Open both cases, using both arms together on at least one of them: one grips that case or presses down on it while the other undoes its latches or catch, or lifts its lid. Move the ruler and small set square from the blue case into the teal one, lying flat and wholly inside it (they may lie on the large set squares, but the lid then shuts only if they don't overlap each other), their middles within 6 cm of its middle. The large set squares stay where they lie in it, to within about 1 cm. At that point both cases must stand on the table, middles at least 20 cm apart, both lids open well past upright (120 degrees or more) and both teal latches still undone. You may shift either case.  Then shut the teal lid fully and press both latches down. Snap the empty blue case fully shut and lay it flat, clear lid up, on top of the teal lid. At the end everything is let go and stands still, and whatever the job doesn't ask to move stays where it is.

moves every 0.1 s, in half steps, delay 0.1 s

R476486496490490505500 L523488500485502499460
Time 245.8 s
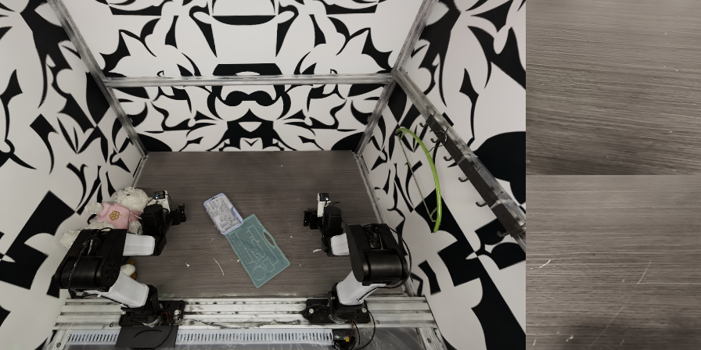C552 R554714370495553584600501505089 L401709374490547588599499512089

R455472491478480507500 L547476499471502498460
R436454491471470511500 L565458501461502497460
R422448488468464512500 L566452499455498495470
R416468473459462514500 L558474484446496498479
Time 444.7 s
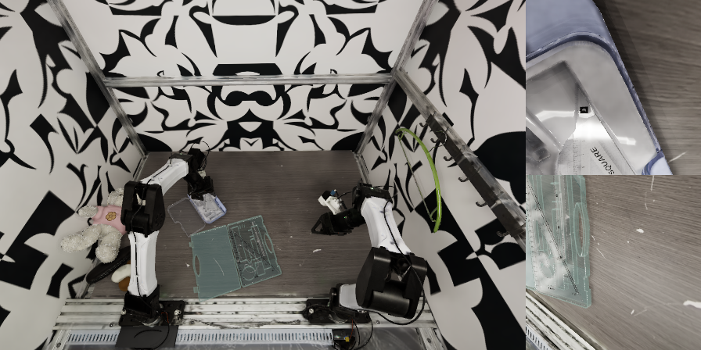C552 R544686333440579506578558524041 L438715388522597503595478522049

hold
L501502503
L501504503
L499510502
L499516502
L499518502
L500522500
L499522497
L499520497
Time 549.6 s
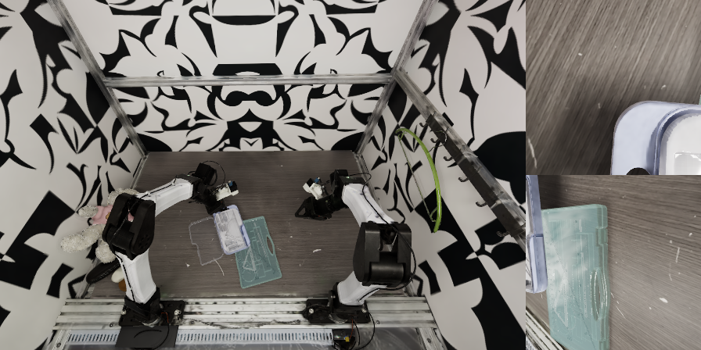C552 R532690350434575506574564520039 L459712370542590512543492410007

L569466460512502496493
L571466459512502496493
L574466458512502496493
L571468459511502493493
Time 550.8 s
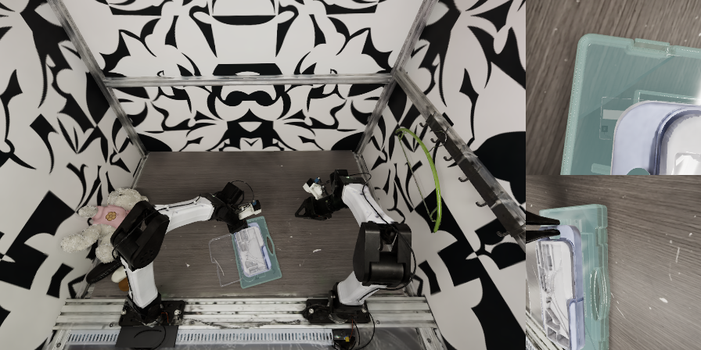C552 R532690350434575506574564520039 L480717354543590511537494407007

L506502500
L505492510503498499514
L504484520503498497505
L507454522506498494500
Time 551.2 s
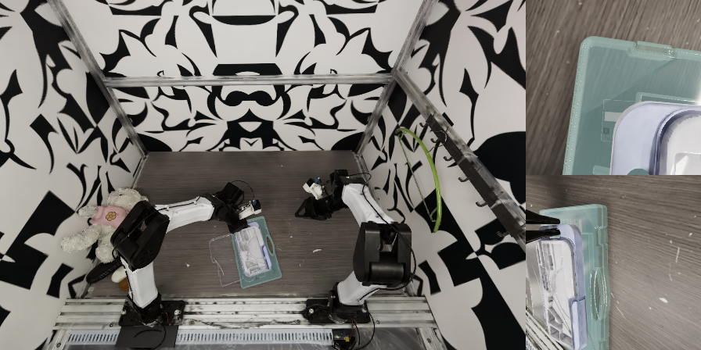C552 R532690350434575506574564520039 L481717354543589511537494407012

L509426518510498491500
L504406520510500491500
L500388525509500492500
L499384523511500493500
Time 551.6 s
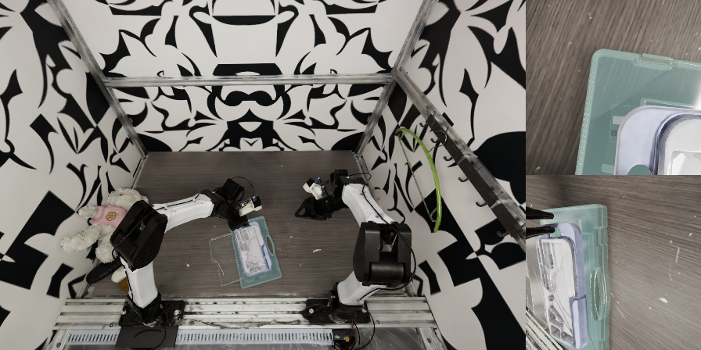C552 R532690350434575506574564520039 L481712356544589512538493408013

L498392512508502494500
L474438485493492496523
L451476470480482497523
L435496463470472496514
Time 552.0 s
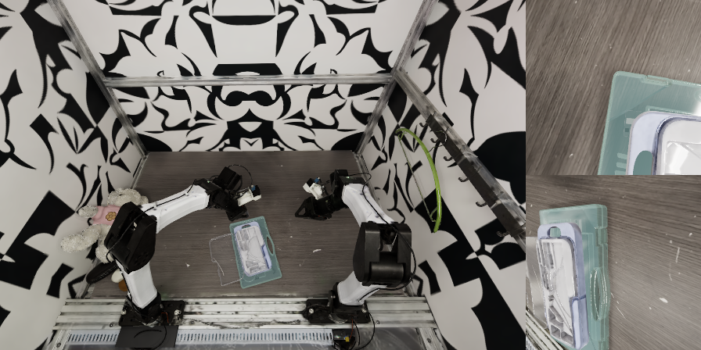C552 R532690350434575506574564520039 L480701359545588513541493409028

L428504456464466494500
L435494454465464490500
L442482455469464487500
L445474456469464485500
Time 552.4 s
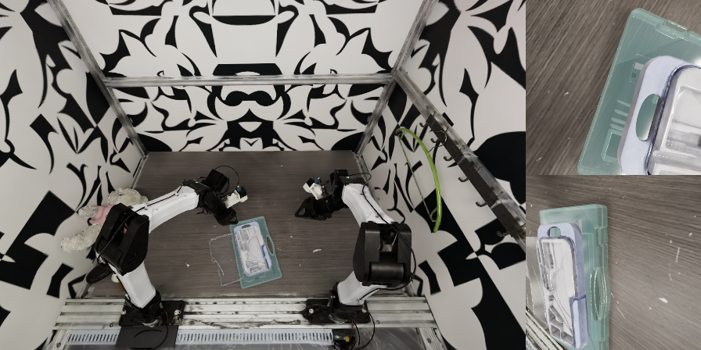C552 R532690350434575506574564520039 L468705354544590505556477420035

L445472458469464485500
L445476456469464485500
L447480452467464484500
L456484451469466481500
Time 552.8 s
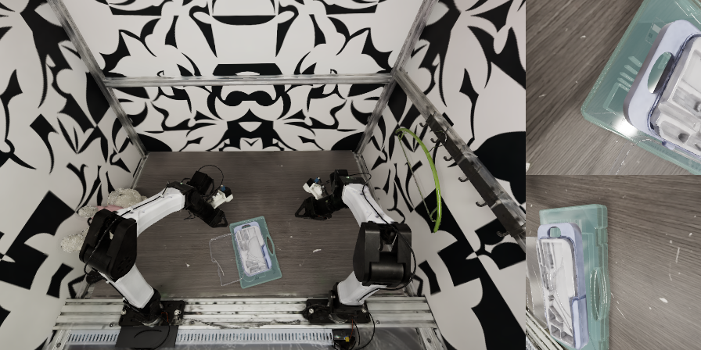C552 R532690350434575506574564520039 L457704349548587499570461441035

L462484451467468478500
L469486454469470474500
L474488453472470471500
L480490453473470467500
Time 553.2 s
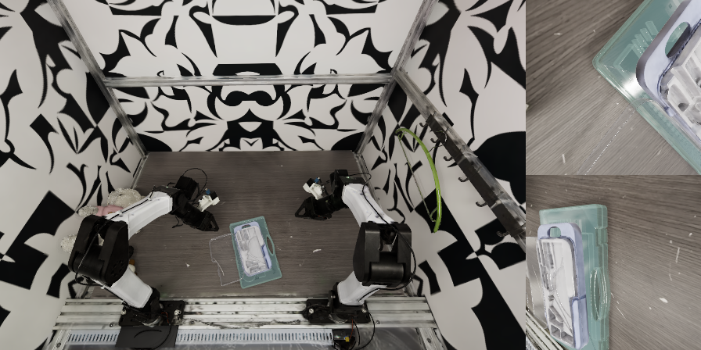C552 R532690350434575506574564520039 L450704344556583495575447459035

L486490455476472466500
L491488465479472463500
L494488468481472462500
L496490469481472462500
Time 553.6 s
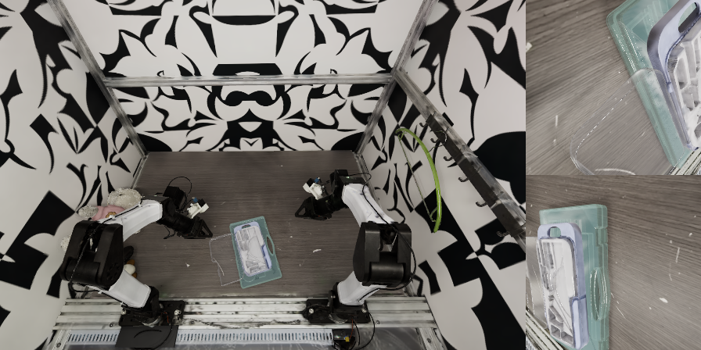C552 R532690350434575506574564520040 L446707337568573492571432482035

L498488470482474460500
L500490470484474461500
L497492472484474461500
L500504475487476464500
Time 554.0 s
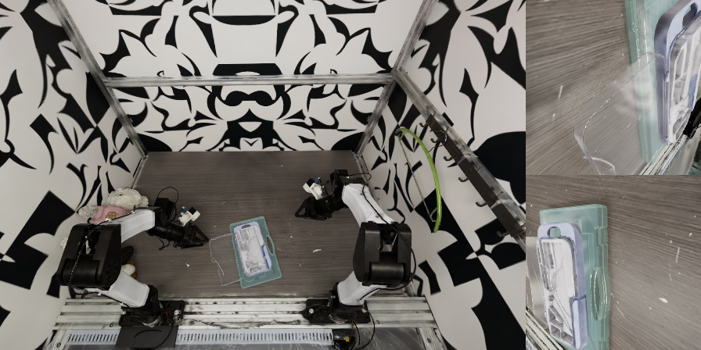C552 R532690350434575506574564520040 L443709332579561496561421503035

L504510482490480469500
L506516487492484474500
L508518494496490482500
L508514501500496487500
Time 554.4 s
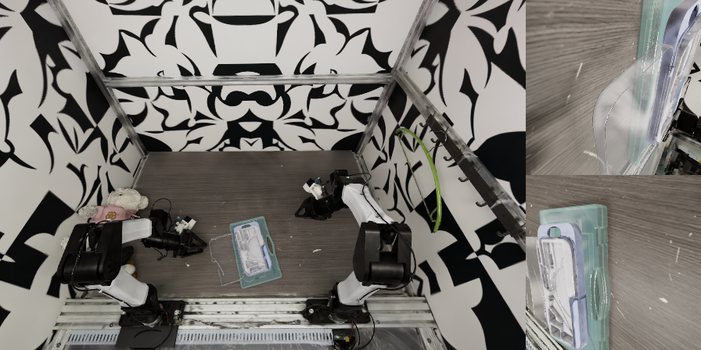C552 R532690350434575506574564520040 L443713329587549501548414517035

L509510503505498491500
L508508503504500493500
L507510498504500495500
L508510496
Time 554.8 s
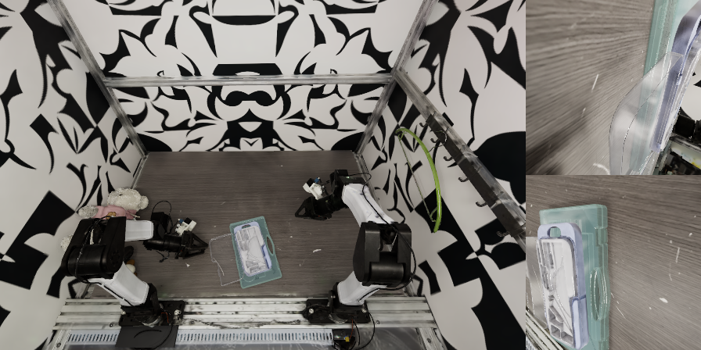C552 R532690350434575506574564520040 L443716330588548502547413516035

L508512494
L509506492
L508500494
L506494494
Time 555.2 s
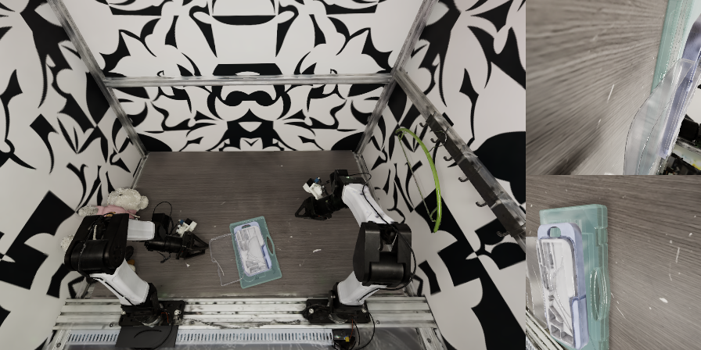C552 R532690350434575506574564520040 L443718330588548503547413516035

L507494492
L508494490
L508494490
L508494490498502495500
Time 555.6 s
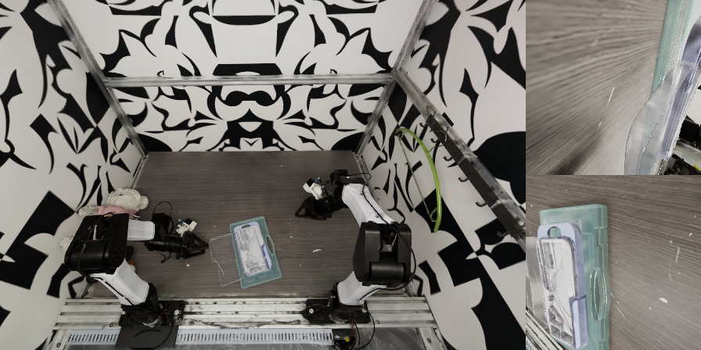C552 R532690350434575506574564520040 L443718331588548504547413515035

L508494490498502495500
L508494490498502495500
L508494490
L508494490
L508494490
L508494490
L508494490
L508494490
L506494489
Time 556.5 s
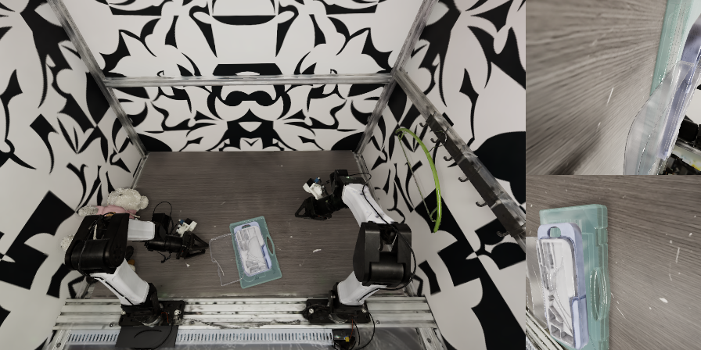C552 R532690350434575506574564520040 L443718331588547503546413516035

L505494491
L504496495
L502496494
L502496494
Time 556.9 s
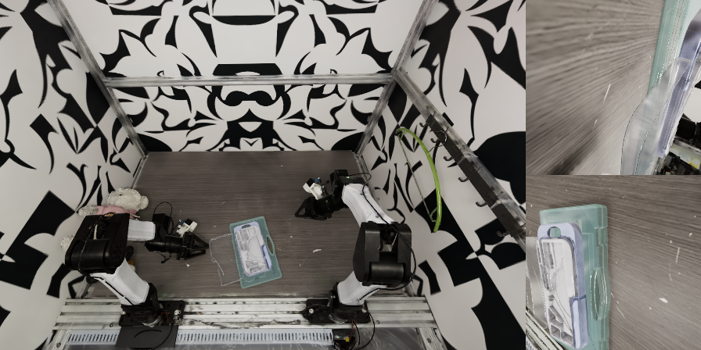C552 R532690350434575506574564520040 L443718330589546503545412516035

L502496494
L502496494
L502496494
L502496494
L501496496
L501498498
L502498501
hold
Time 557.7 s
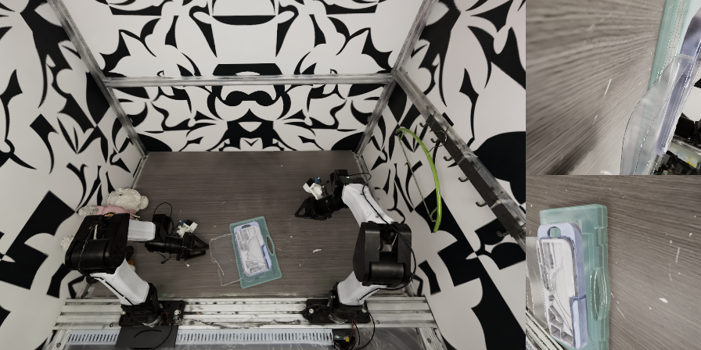C552 R532690350434575506574564520040 L444718329589546502545412517035

hold
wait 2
L511490504509500499500
L521484505513500500500
L530486512513498500500
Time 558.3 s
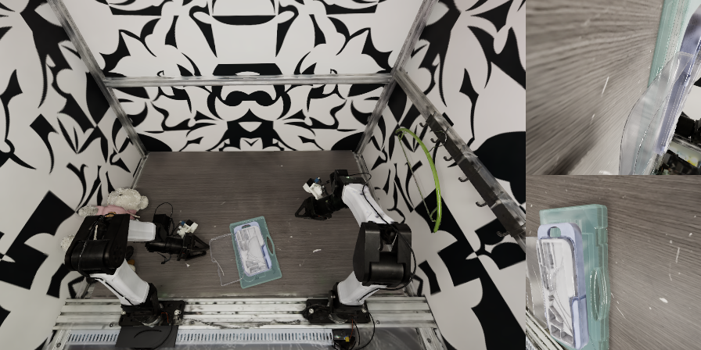C552 R532690350434575506574564520040 L445717328589546502545412515035

L530494523509496503500
L526500530506494502500
L520500528503494503500
L513486536505494504500
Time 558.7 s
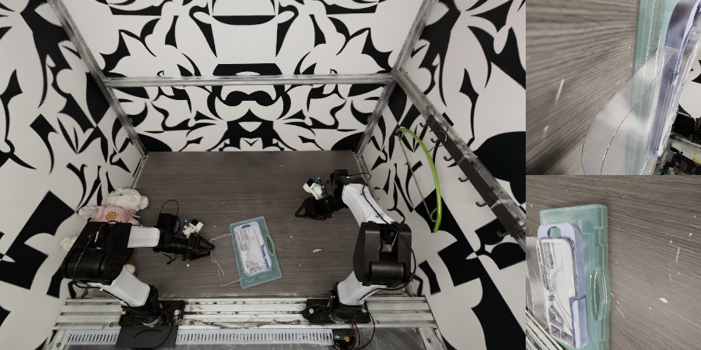C552 R532690350434575506574564520040 L450716328589545502545412513035

L510474539508494503500
L506452532508494503500
L504434527509494503500
L504428518507496504500
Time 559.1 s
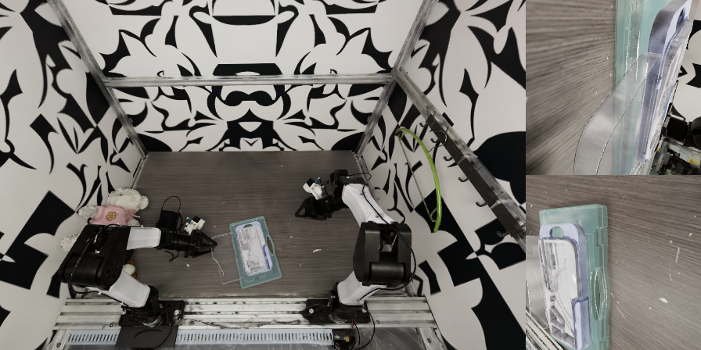C552 R532690350434575506574564520040 L452711331589545503544411512035

L504432512502496505500
L514440513496496511500
L523442514492494516500
L535444521490494522500
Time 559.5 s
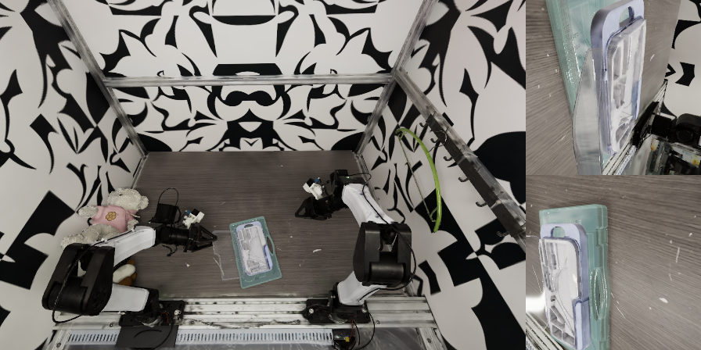C552 R532690350434575506574564520040 L455700331589545504544411509035

L541448527491492526500
L548472533485490531500
L551492537482488534500
L551506541484486535500
